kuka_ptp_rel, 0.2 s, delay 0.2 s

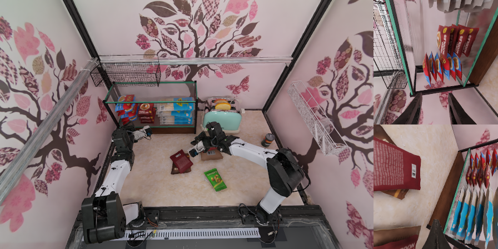R joints 36 99 67 -8 -22 -91, 349 24 150, 36 71 -60, 51 39 77, 0. L joints 8 70 41 17 1 89, 405 361 247, 97 12 -20, -20 -5 -98, 38. Camera -123 61 883, 64 0 -77, -2 -100 -1

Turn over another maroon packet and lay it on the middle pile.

R: PTP_REL {A1 0.87, A2 3.68, A3 4.97, A4 -4.33, A5 0.39, A6 -0.30}
L: PTP_REL {A1 -3.78, A2 -3.81, A3 -1.21, A4 -3.26, A5 -5.03, A6 -1.75}
L: GRIP(38.1)
